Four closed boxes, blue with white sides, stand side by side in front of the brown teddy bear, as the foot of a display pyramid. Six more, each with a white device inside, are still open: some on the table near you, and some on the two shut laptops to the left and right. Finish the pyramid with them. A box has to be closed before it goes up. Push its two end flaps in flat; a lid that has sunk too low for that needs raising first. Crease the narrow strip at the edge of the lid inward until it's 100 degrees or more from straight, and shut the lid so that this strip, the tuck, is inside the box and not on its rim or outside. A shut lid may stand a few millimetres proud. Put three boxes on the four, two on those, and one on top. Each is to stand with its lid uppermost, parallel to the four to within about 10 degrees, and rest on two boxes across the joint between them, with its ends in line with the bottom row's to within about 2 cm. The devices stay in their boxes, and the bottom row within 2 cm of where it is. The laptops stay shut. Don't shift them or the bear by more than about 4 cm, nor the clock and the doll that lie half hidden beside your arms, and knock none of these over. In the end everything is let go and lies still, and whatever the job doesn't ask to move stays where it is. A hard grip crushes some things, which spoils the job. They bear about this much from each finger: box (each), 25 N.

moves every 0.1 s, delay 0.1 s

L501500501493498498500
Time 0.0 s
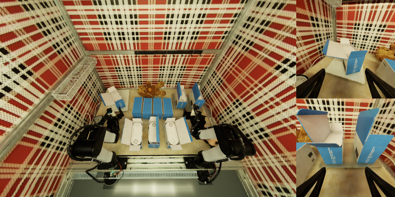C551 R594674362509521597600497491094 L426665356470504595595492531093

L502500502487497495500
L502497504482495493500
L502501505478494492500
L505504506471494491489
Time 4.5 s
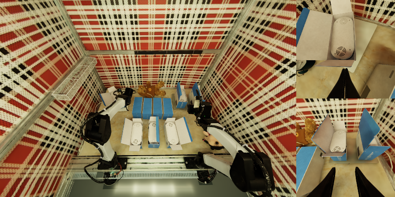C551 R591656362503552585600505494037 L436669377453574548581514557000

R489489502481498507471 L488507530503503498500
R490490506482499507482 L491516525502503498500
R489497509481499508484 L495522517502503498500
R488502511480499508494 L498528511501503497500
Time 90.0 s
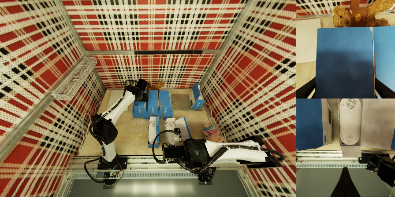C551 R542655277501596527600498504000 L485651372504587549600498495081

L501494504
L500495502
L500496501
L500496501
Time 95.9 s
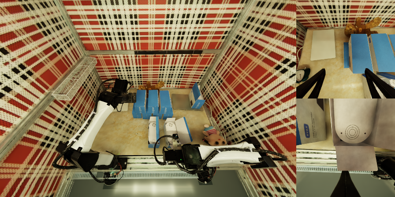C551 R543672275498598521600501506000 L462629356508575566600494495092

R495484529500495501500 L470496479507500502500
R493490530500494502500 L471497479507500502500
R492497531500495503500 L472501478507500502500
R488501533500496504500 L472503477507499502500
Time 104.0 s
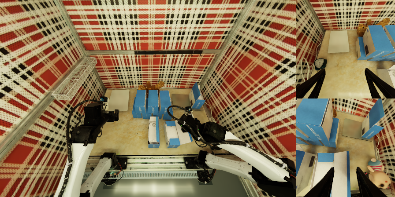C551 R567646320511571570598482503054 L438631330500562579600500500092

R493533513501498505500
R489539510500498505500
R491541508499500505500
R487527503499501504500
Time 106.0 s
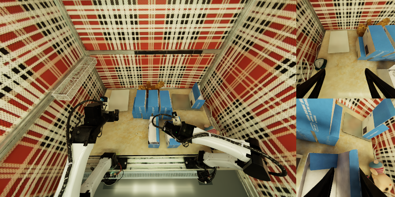C551 R557664322528567569591458503054 L438631330500562579600500500092

R493492494496500501495
R486492495496500507495
R482498496496500513500
R482507495494499516500
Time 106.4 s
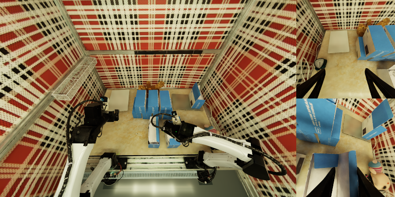C551 R555660322526567569592462503048 L438631330500562579600500500092

R479509495494498519500
R479507494495499523500
R479508493495499525500
R482510492495499525495
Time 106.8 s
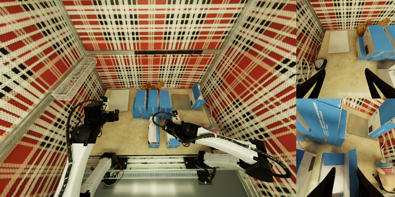C551 R551659320513572568598478504048 L438631330500562579600500500092

R484510492495500525495
R484509493496500519494
R482508494497499513500
R481508495498499508500
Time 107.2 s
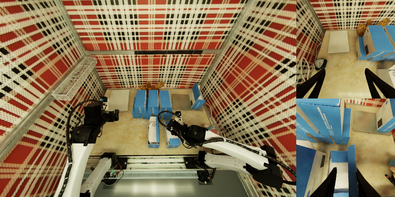C551 R549659318501574567600496503041 L438631330500562579600500500092

R482509494499499505500
R482509494499498504500
R485508496500499503500
R489506499
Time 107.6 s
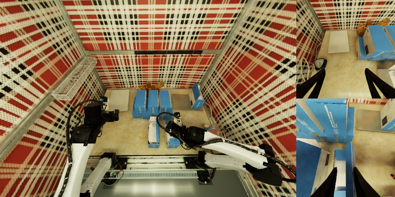C551 R545660316498574567600499505041 L438631330500562579600500500092

R492505500
R494505501
R494505501
R494505501
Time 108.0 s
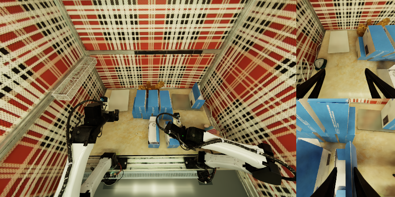C551 R545660316498574567600500504041 L438631330500562579600500500092

R494505501
R495505501
R497504501
R499503500
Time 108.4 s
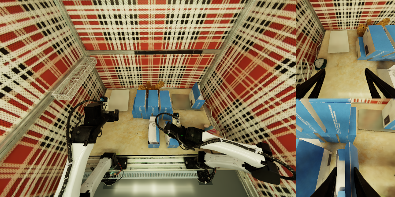C551 R544661316497574568600501504041 L438631330500562579600500500092

R500503499
R500502499
R500502499
hold
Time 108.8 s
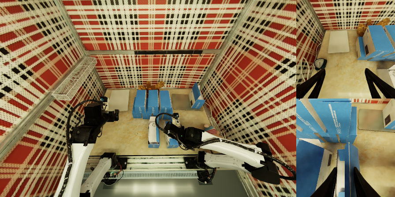C551 R543661316497574568600501504041 L438631330500562579600500500092

hold
hold
R490503502505502503495
R481506504511504506495
R480515503510502506493
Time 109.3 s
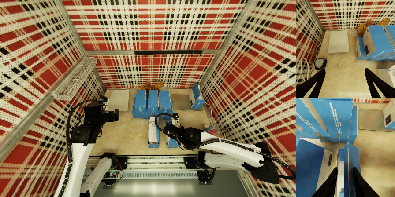C551 R541663316496572569600501505036 L438631330500562579600500500092

R485521503507502505493
R492520503504502504493
R494519502503502503493
R496519501503501502493
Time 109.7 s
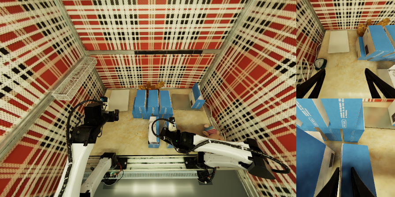C551 R538672315495570571600502505026 L438631330500562579600500500092

R498520500502501501493
R504520497499501497493
R510521493495500493493
R513503489493500493500
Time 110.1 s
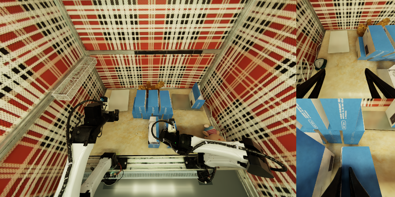C551 R538672317496564577600502503017 L438631330500562579600500500092

R515485488492500493500
R512483490496500501528
R508482494502500509528
R508490495505501512540
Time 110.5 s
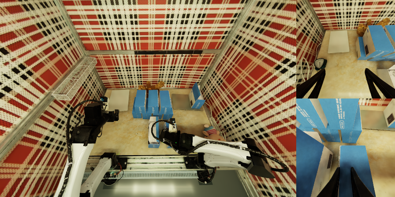C551 R540669315496566575600503503042 L438631330500562579600500500092

R508498496505501510526
R507500498504501508515
R505497501504502507500
R504494501505502507526
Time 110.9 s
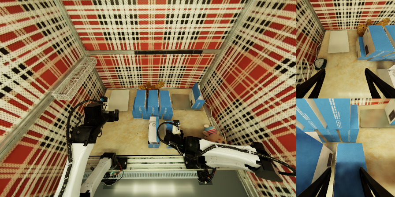C551 R543670313491564576599510504068 L438631330500562579600500500092

R505494501505502507525
R507496501505502506514
R508496501506502506500
R505494502505502505500
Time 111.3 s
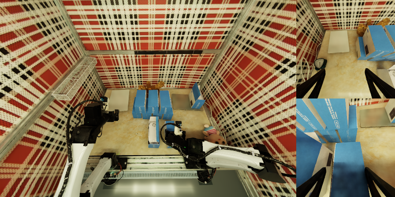C551 R545671312488562578599514504093 L438631330500562579600500500092

R503494502504502504500
R501492503503502503500
R501493503503502503500
R501493503503502502500
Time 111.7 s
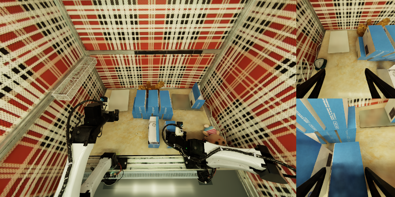C551 R545671312487561578599516504093 L438631330500562579600500500092

R501494503503502502500
R501495502502501502500
R501496501
R500498501
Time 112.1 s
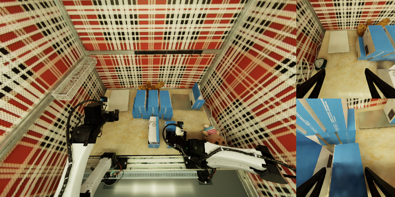C551 R546669313487559580598518503093 L438631330500562579600500500092

hold
hold
R501502500
R501502500
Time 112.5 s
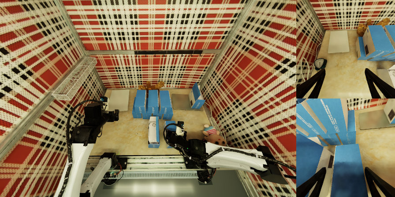C551 R546669313486558580598519503093 L438631330500562579600500500092

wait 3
R500511500498500494500 L508508491495497495500
R500522500497500489500 L517516481490494490500
R500531498496499485500 L526520476487495488500
R500534496495498484500 L527520474486495488500
R500521496497498490495 L525518475487494490495
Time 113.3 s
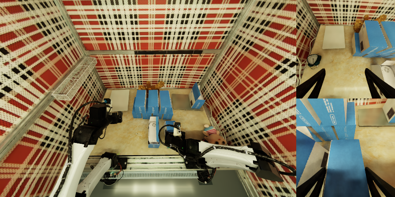C551 R546679312496564577600503503093 L447636326507569572600490500092

R499508497499499495495 L525516476487494491495
R498507496497499500493 L524515476488493492493
R497507496497500501493 L522513476489493493493
R501507495496500500493 L521512477489493495493
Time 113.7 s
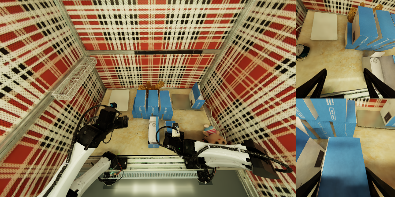C551 R546679313498561579600497504086 L458641318515576564598481499083

R504508494495501499493 L521512477489493496493
R508498492494501498493 L521512477489492497493
R512487490493501495493 L522510477490492498493
R512473490493501495495 L521507478492492499493
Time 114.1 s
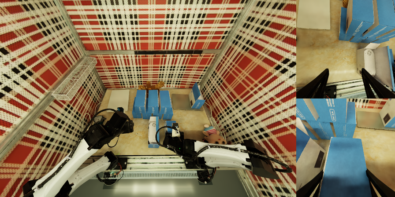C551 R547678312500562578600496504082 L469646310519583553597477501073

R510461492495500496495 L521506478494492500493
R507451495498501498506 L517504481496492500493
R505445497 L514504483497492501493
R506446497 L510501486498493501493
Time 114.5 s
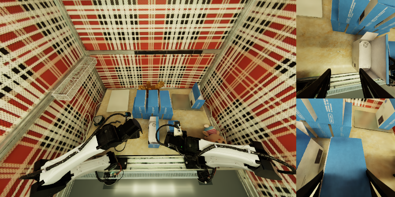C551 R549668311503566575600491504082 L479650303518587546598478503063

R507447497 L511500486499494502493
R507447498 L511501486500495503493
R506446498 L511501486500495503493
R505445499 L511501487501495503493
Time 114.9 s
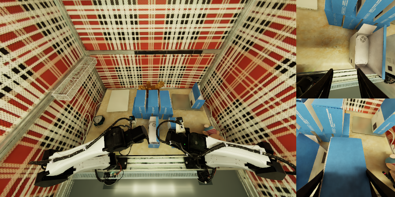C551 R549653310503567574600492504082 L485652296518588544598479503053

R506446498 L512500487501495503493
R506449499 L512499487502496503493
R502450500502501502500 L511499487502497503493
R498450502504501505500 L510499487503498503493
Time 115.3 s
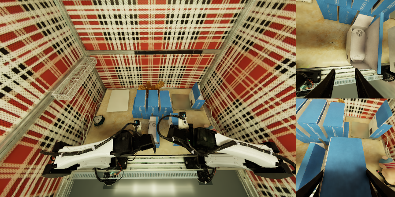C551 R548638310502567574600493504082 L492654291517589542598479503043

R494449503505502508500 L509499487504499504493
R495458503505502507500 L506498491504499504493
R498456503507501506500 L507498491504499504493
R502453503508500505500 L508498490504499504493
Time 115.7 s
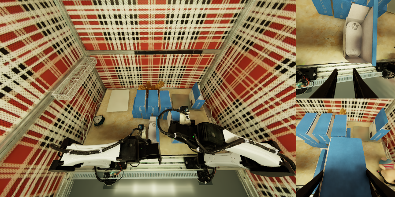C551 R545627311498566575600499504082 L498655285517589542598480501033

R503446504510499505500 L511499486505501505493
R498448515507498502500 L515500481505501505493
R493456525503496498500 L517500479506501504493
R488470535500498496500 L510498487505500503493
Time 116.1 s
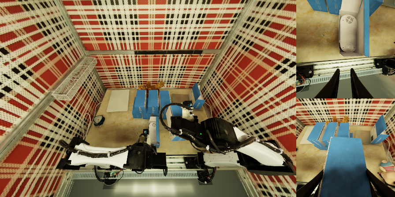C551 R543614314494563578600503506082 L505656277518589543598482496023

R484481539498498497500 L500496498505498503493
R485487527499497500500 L494494506505497503493
R483486528502497504500 L493493507505497503493
R483482532505498508500 L493494507505498503494
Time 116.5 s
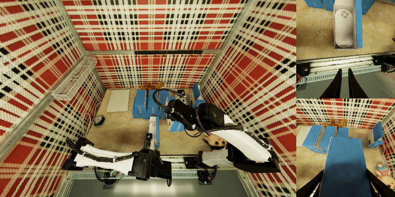C551 R539613324500566575600494506082 L507656275518588543598482496013

R486480527506499509500 L492496507504498504495
R485480532506500509500 L493497506504499504495
R483481534505500509500 L495498503502500503495
R481482540505500509500 L497499502
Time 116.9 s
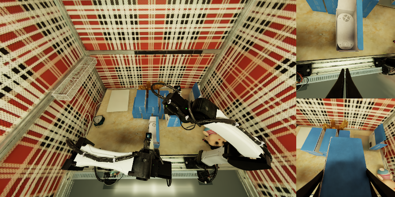C551 R537613333500566575600495505082 L506655276515587546599484497000

R481483545506501508500
R480483543506500508500
R480481543506499508500
R481480543506499508500
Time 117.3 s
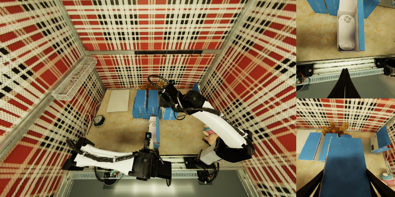C551 R532615346502567574600494502082 L505655276515587547599485497000

R482480543506500508500
R480480543507500509500
R480481542507500509500
R485481531507500509500
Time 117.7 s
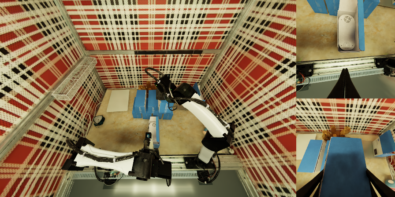C551 R528615359503566575600496500082 L505655276515587547599485496000

R488484526507500509500
R490488521507500509500
R490487521508500509500
R489486521509500510500
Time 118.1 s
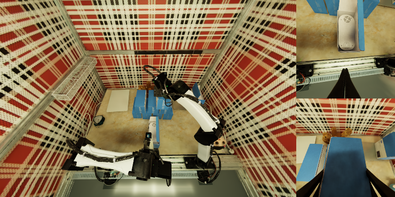C551 R526617365503566575600497499082 L505655276515587547599486496000

R490490518508500509500
R492493514507499508500
R493492512507499508500
R495486510507499508500
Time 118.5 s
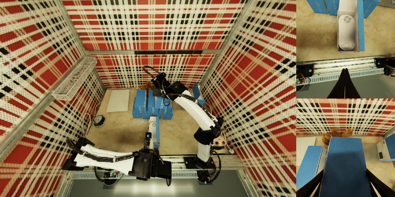C551 R524623368503567574600496499082 L505655276515587547599485496000

R496479509508500509500
R499481506507500509500
R499481506507500508500
R499481504507499508500
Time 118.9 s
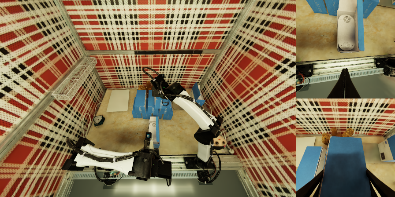C551 R524624370503565576600497499082 L505655276515587547599485496000

R499480503506499507500
R500479502506499507500
R500479502505499507500
R500479502505499507500
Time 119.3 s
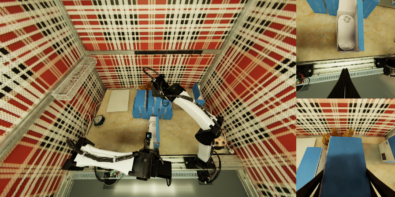C551 R524624370502565576600498499082 L505655276515587547599485496000

R500479501505500507500
R499480500505500506500
R499481500505500505500
R499484500504500504500
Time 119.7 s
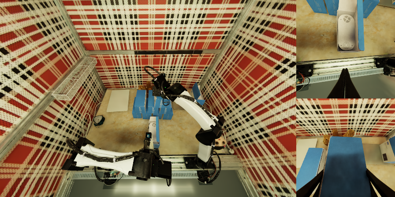C551 R524622371499564577600501500082 L505655276515587546599485496000

R499489501503500503500
R498494501
R498496501
R499497501
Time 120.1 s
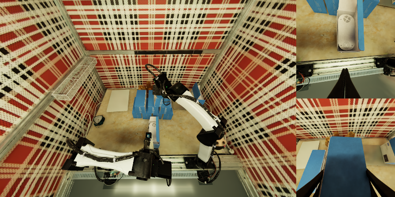C551 R524619371498562579600504500082 L505655276515587546599485496000

hold
R499503500
R499505500
R500505500
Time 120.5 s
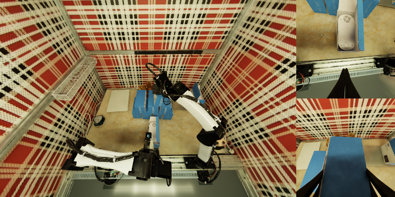C551 R524618371497561579600504500082 L505655276515587546599485496000

R500504500
R500504500
R500504500
R500504500
R499514504498501498500
R498524509496501496500
R499529511495502495500
R499532514495502495500
R500531513495502495500
R500528512495502496500
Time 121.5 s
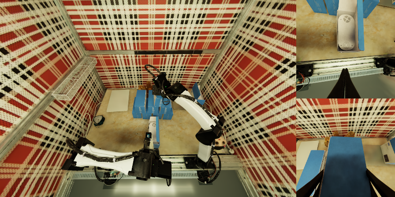C551 R524623373500563577600502499082 L505655276515587546599485496000

R500517508497502497514
R501510504498501498506
R501509503498501498507
R503513500496501496500
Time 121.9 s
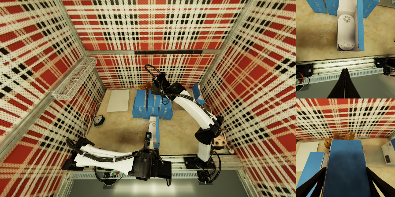C551 R523622374499561579600504498090 L505655276515587546599485496000

R504514498496501496500
R505513497495501496500
R507491487499499499500
R509470476503498502500
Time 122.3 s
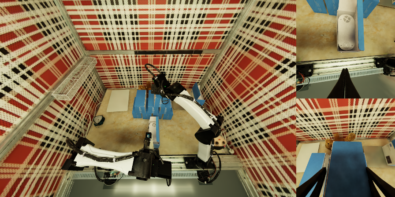C551 R523621375498561580600505498092 L505655276515587546599485496000

R509462471504497504500
R507464471504497503500
R500486479500497500500
R494507488496497496500
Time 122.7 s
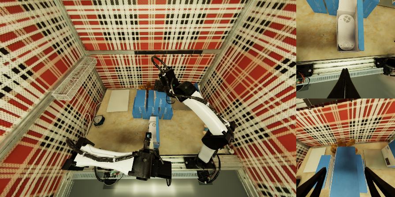C551 R526603367491551586599515502092 L505655276515587546599485496000

R492519493494497494500
R493521494493498493500
R495521495493498493500
R497521496493499493500
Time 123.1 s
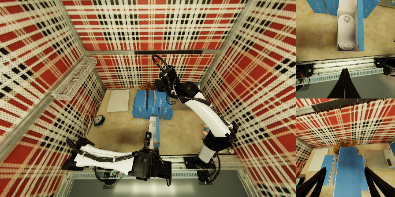C551 R524602366489550586599516504092 L505655276515587546599485496000

R498525498493499493500
R498526498492500493500
R498526498492500493500
R498525498493499493500
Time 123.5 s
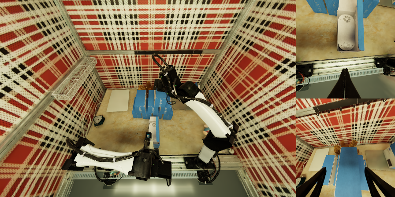C551 R524603365489551585599515504092 L505655276515587546599485496000

R498521499494500494500
R499514499496500496500
R500509500497500497500
R500504500
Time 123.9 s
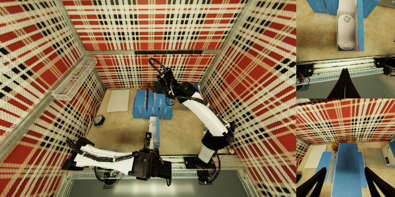C551 R523608365491556582599510504092 L505655276515587546599485496000

hold
R501496501
R501496501
R500496501
R500496501
R500497501
